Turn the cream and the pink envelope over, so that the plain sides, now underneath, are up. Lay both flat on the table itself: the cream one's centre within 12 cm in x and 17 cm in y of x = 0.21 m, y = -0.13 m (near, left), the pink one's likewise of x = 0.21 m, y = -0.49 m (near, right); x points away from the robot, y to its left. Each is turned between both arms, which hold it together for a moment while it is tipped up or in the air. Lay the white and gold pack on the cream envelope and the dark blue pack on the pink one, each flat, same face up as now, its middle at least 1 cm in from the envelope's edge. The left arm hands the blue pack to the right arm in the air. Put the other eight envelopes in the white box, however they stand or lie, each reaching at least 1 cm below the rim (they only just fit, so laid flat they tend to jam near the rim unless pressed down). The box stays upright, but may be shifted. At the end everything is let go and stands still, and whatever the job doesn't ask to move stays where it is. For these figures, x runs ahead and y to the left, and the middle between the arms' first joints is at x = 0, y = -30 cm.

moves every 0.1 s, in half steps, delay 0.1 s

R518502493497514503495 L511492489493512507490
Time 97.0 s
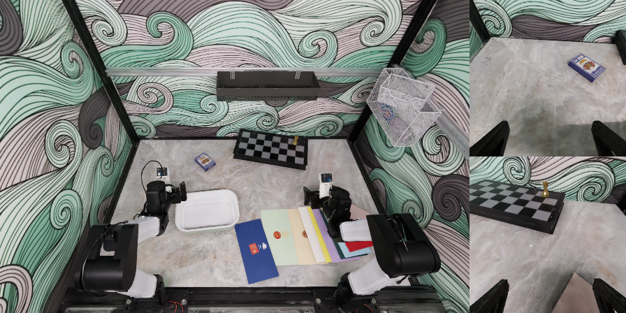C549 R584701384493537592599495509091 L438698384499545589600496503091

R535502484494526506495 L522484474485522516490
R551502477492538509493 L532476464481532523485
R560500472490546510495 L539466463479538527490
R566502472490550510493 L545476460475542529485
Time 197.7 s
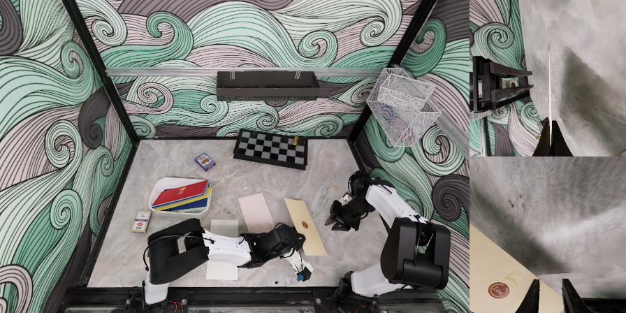C549 R587703343467594499581528449033 L559698330575551542449585488001

R452480520505484521500 L445440528498470493499
R449486518503484523518 L444438529500470492499
R445486519505484524518 L435444532498466493499
R434484525505480527510 L420446536498462493499
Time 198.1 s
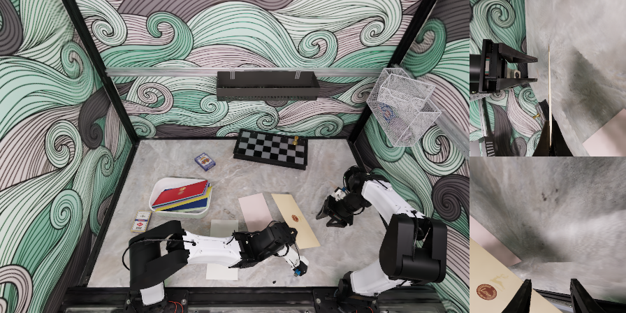C549 R581701346458591498582537456046 L552691332571550550452586483001

R448486522505486521500 L437448533498470493499
R448486522506486523518 L433450538500468492499
R445484525507484524517 L424456541498466493499
R437484531509480528509 L409458542500462494499
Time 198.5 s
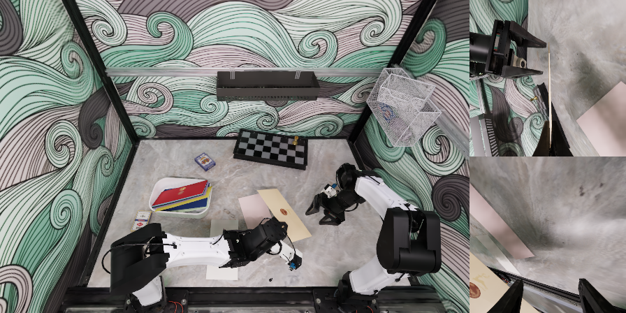C549 R572699349448585495581547464068 L542685336563549561457587475001

R448486528507484524500 L428460536501468493499
R447486526507486524518 L426462536500468492499
R444484529509484525518 L421468538498466493499
R434482533510480530509 L404468544498460493499
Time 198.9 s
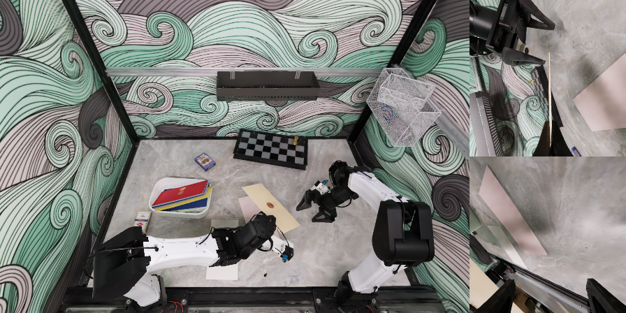C549 R565698351441580491578555471081 L533681340556548568461587470001

R448486528510484524500 L424468535501468493499
R447484526509486525500 L423468534501468493499
R442482528510484527500 L417474534501466493499
R433480535510480530500 L403472540500462492499
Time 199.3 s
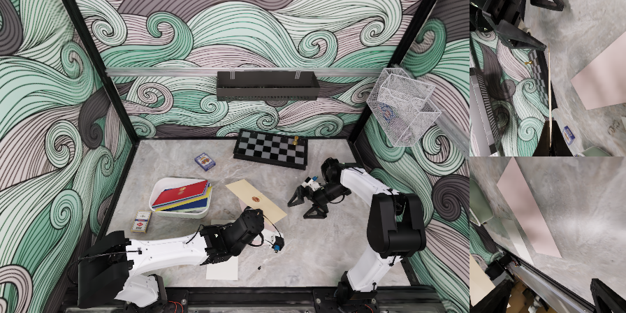C549 R557697355432573488573565480086 L521678345544547576468588464001

R447486526507484524500 L424472532501468493499
R448484525507486527500 L424470532501468493499
R444482523507484527500 L420474531500468494499
R434482528509482531500 L403470537500462492499
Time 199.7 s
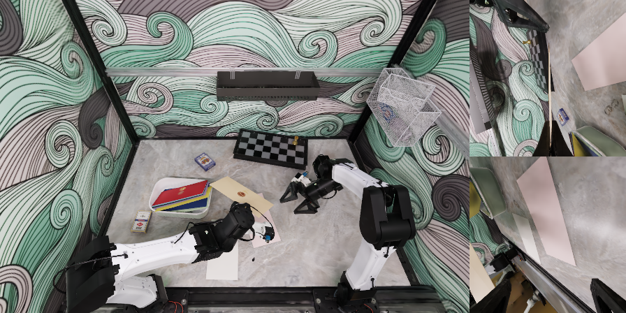C549 R549696359426565484567573488086 L510676350533547582475588460001

R445484522506484525500 L421472529501470493499
R445484519505484527500 L421480527501470493499
R445482522505484527500 L417488528500468494499
R435480524505480530500 L403490534500462494499
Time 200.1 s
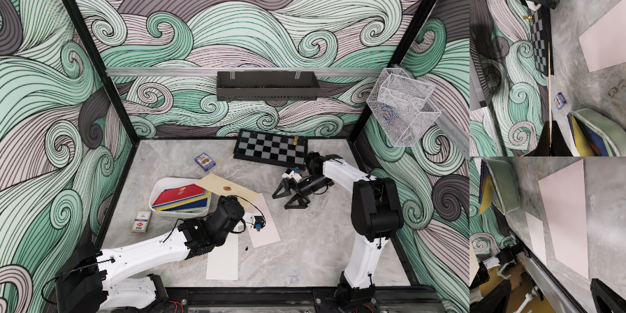C549 R541694363421558479560580497086 L498673355522547586483588456001

R448484513503484525500 L423486525501470493499
R448482511502484527500 L424490524501470493499
R446480512500484528500 L418498524501468493499
R438480518502482530500 L407500530503464494499
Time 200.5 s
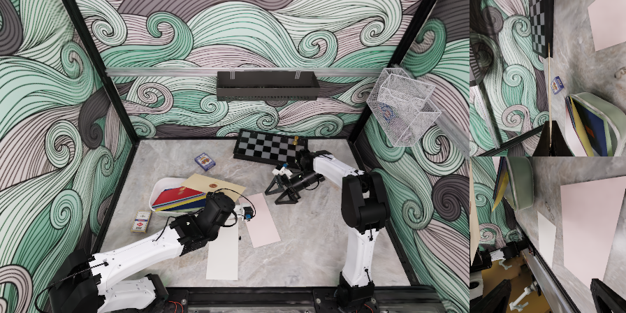C549 R533693366417550474550586504086 L487673359510547588492588454001

R448484511500484525500 L423498522503470494499
R469486500513482524500 L437496519504474493499
R486488495524482521500 L445496516504478493499
R493490496531482522500 L448496516504480493499
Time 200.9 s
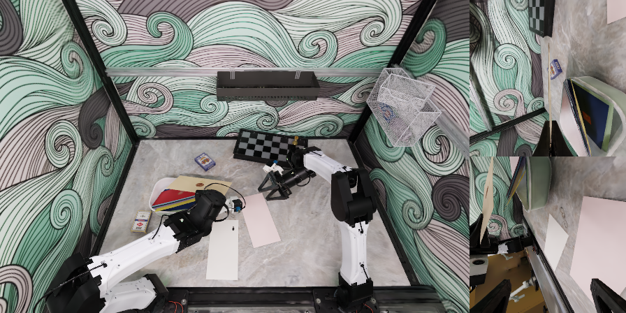C549 R528692368416544469542590513086 L478676362499548588497588452001

R494492497531482519500 L452492515507480493499
R494492497527484518500 L462488513508484491499
R494494497521488515500 L469486512508486491499
R494494500519490512500 L472484512508486491499
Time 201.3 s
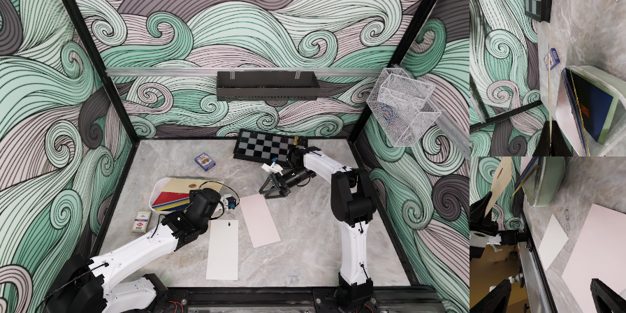C549 R528692368415543468533589532086 L471678364492549587501587451001

R494494500516490513500 L475482512508488491499
R494494500516490513500 L475484512508488491499
R494494500516492513500 L472486512508488494499
R494498500510494510500 L479484510508490494499
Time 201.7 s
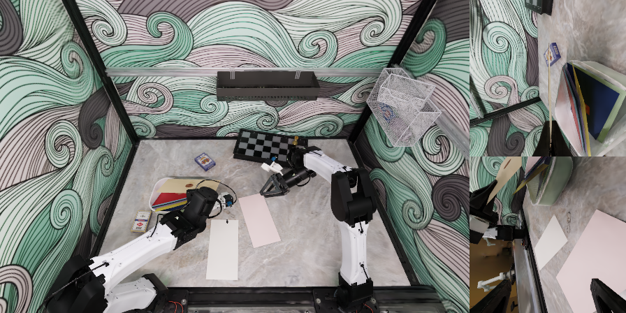C549 R528691368415543468528587541086 L469679365490549587503587451001

R494498500546476522500 L485482507508492494499
R494498500581458537500 L489482506508492494499
R494498500611444547500 L489482506508494494499
R494498500627438553500 L489482506508494494499
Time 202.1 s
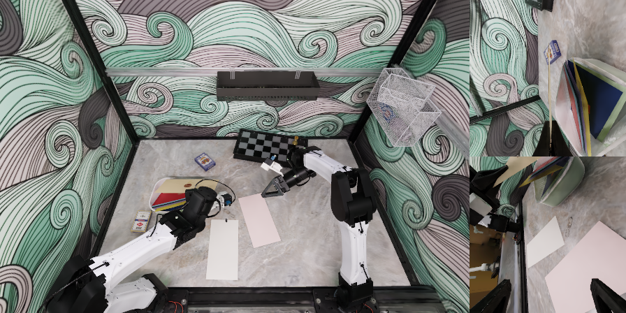C549 R528691368415543468509571570086 L468679365488549587504587452001

R494498500634434555500 L489482506508494494499
R496498499638432556500 L490482504507494496499
R494498500600450544500 L494486503504496496499
R494498497561468529500 L497492503
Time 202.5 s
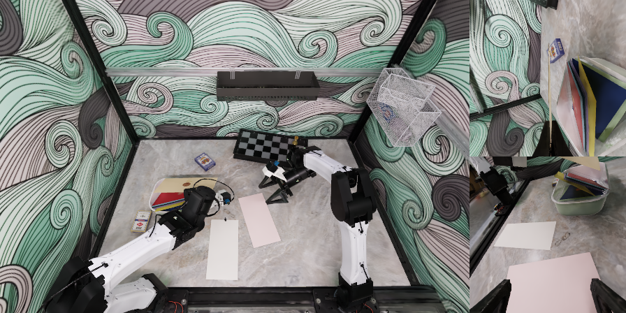C549 R528691368415543468475522594086 L467677366487547587507588454001

R493498499529484517500 L499496501
R494498500510494510500 L501496501
R496498499503498506500 L503496500
R494498500 L501496501
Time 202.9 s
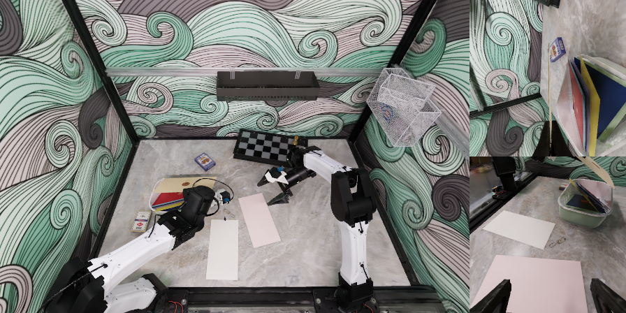C549 R528691368415543468464500593086 L466677366487547588508589454001

R496498499 L501496501
R496500499 L501496501
R496500499 L501496501
L503496500
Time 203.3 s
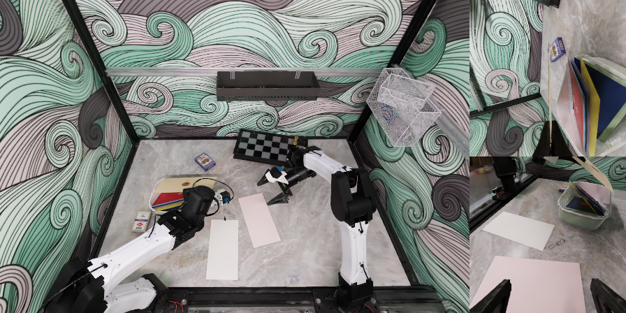C549 R527691368415541468465499593086 L466677366487546588508589454001

L501496501
hold
hold
hold
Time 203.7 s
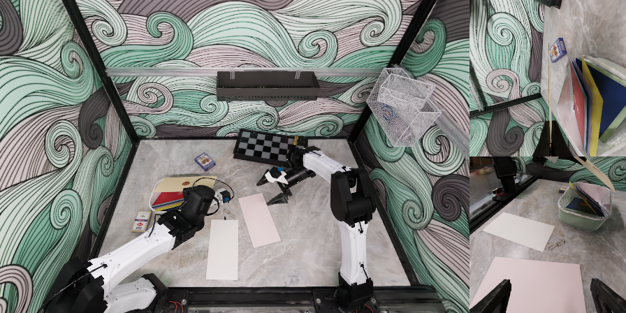C549 R527691368415541468464499593086 L467676366487546588508589455001

hold
hold
L489524503498500484499
L477544509498498467499
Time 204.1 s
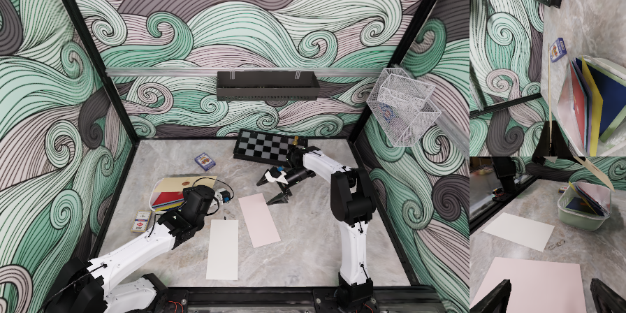C549 R527691368415541468465500594086 L466677366487547588509588454001

L473568510499498460499
L483584509497500460499
L502552510484504473519
L510518515470504485519
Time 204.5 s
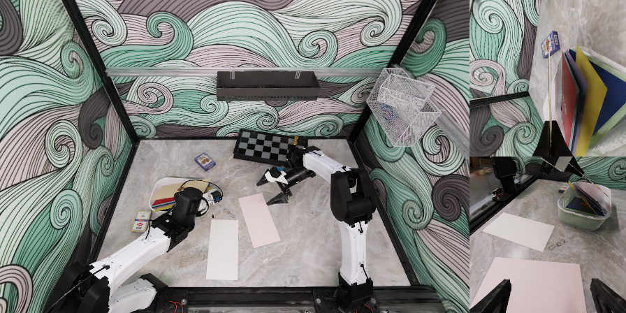C549 R527691368415541468465500594086 L460686367490551586524585452003

L512496514459506496532
L506496506449504504519
L497524486439504511522
L491546469429504515513
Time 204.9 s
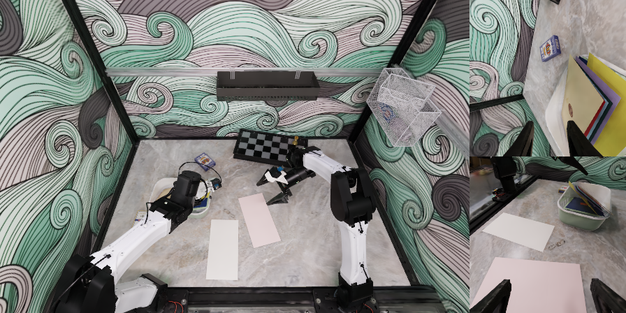C549 R527691368415541468465500594086 L461678373492563577527576441043

L488560452427504515507
L488558444427502515500
L485558432429502515500
L485554427429502515500
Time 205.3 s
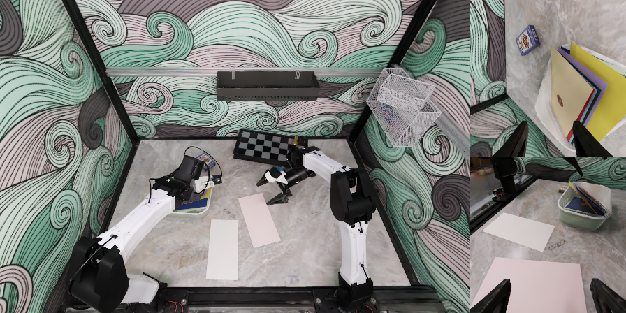C549 R527691368415541468465500594086 L460681371488582556522557421049

L483506425455488509507
L483456431479474502507
L488412449501462499511
L492388465514456497508
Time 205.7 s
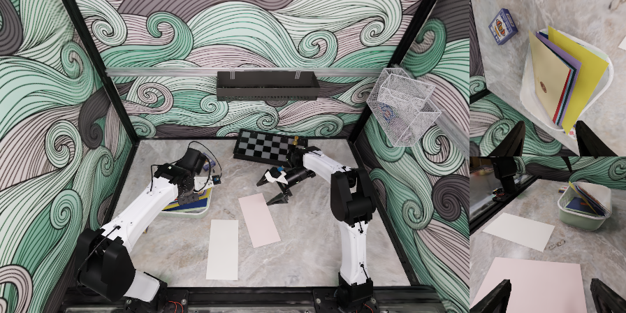C549 R527691367415541468465500594086 L458677365484588544527547416057

L494410500516456498511
L493446527514456500508
L495486537506462503500
L501524554504466504507
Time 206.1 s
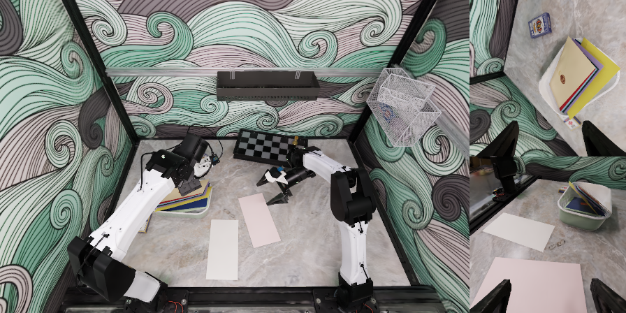C549 R527691367415541468465500594086 L459658369478582553547556432070

L505540561507466504507
L507542571511468503500
L512542582518466501508
L514542586523466500508
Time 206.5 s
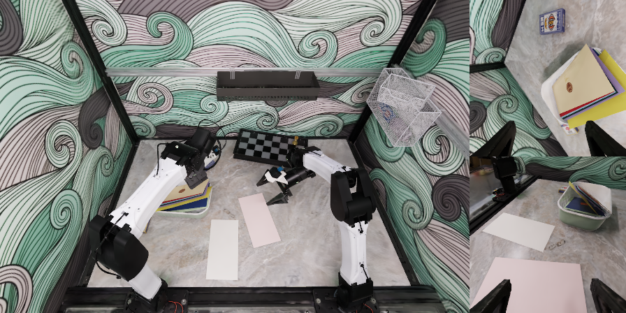C549 R527691367415541468465500594086 L460664379470580552557559442080

L514542586523468500500
L514542589524466498500
L514542589524466498500
L514542586524466498500
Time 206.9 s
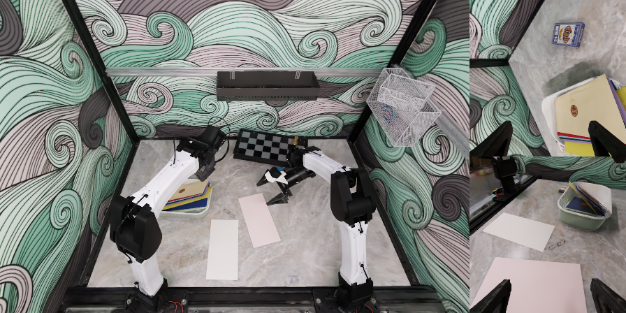C549 R527691367415541468465500594086 L463669390464576554565562456084

L512546585523466500500
L511548583523466500500
L508548581523466500500
L505558575521464501500
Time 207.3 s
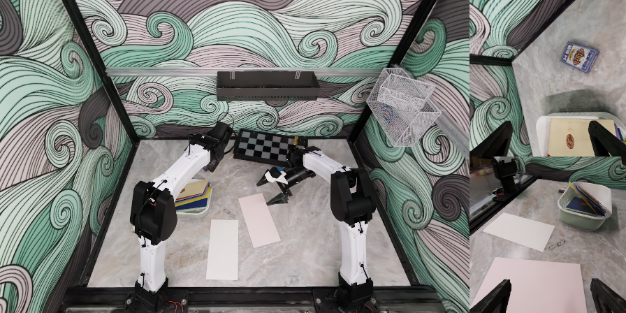C549 R527691367415541468465500594086 L466674404458571557572564474084

L502566569521464501500
L501572565520464503500
L498584554520464503500
L495588545520464503500
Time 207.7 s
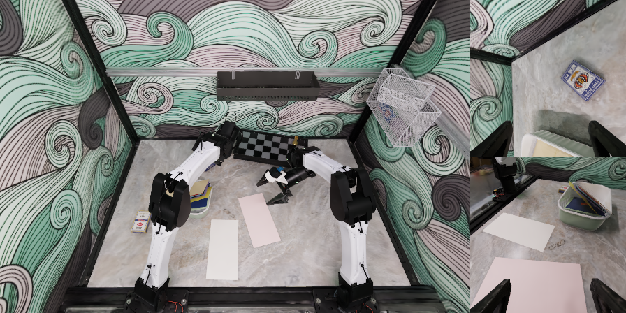C549 R527691367415541468465500594086 L469682415451565557577564493084

L493590535518466504500
L493568524513474504500
L492562514511476505500
L492556506511480505500
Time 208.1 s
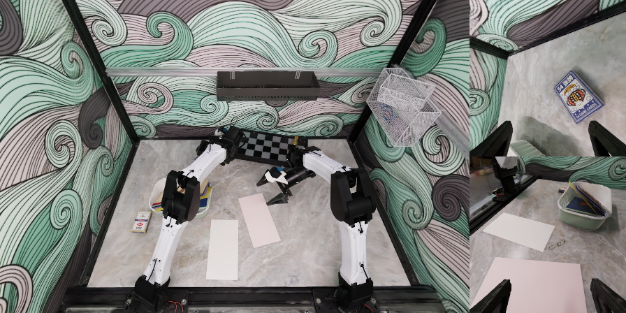C549 R527691367415541468465500594086 L469693422444561555578562510084

L492556503509480506500
L493562499504484507500
L496562499503486508500
L494556494499488510500
